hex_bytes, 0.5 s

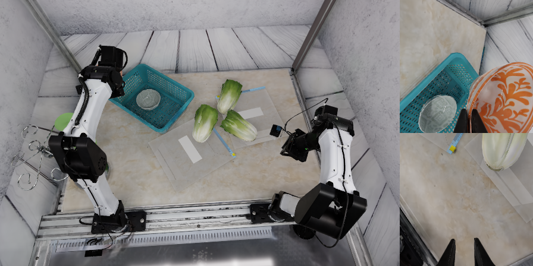R 319 747 316, -30 94 14, 44 0 90, 23. L -354 670 561, -42 76 50, -23 -62 75, 4. Camera 912, 0 89 46, 100 0 0

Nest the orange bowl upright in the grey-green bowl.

800800800800800800C0C52276B7BA89B72B94EFFF
